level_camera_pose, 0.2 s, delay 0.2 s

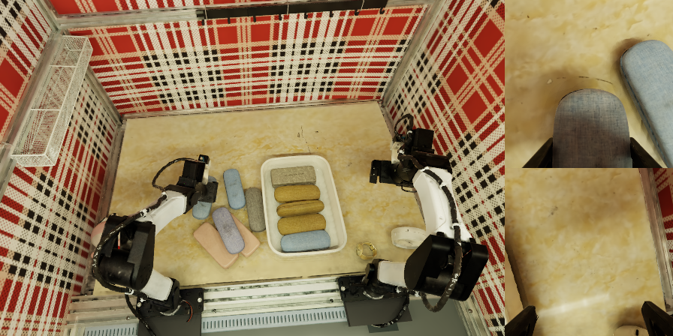R 406 809 441, 6 92 39, 99 0 -15, 92. L -183 915 459, 11 84 53, 98 0 -19, 61. Camera 977, -2 86 51, 100 2 0
R602702360506592539599500485092 L454729365511584553598500481061

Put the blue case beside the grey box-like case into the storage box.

L456716365510584553598500481020
